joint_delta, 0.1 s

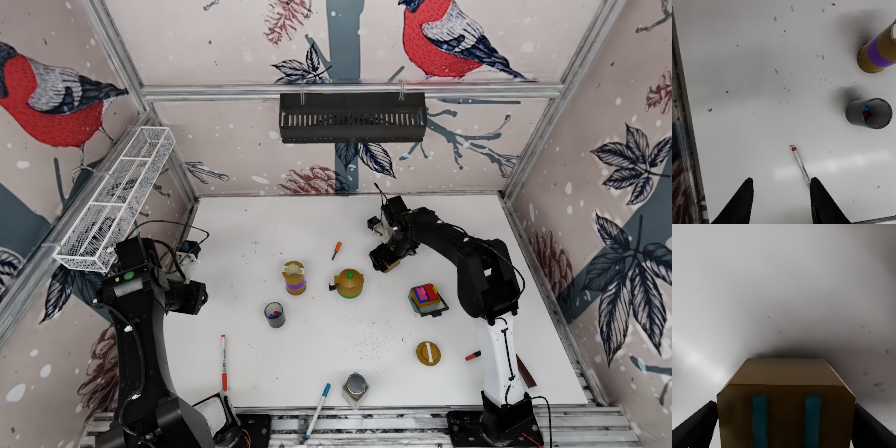R joints 22 130 103 -49 -3 -15, 450 -111 27, 19 15 -97, 60 -80 -1, 90. L joints 27 67 65 -66 15 33, 243 374 192, 42 -7 -91, -17 -98 0, 40. Camera -119 49 883, 64 0 -77, -1 -100 -1

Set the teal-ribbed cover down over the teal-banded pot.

R499503510498500502501 L500500500500500500501
